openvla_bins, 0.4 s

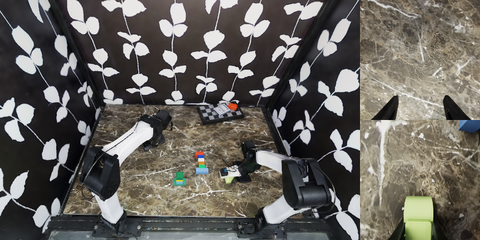R 268 299 901, -35 63 69, -14 -76 63, 30. L -142 121 871, -23 40 89, 84 -39 39, 60. Camera 898, 1 -64 -77

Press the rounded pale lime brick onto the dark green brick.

118 118 100 110 143 140 0 128 128 128 128 128 128 166
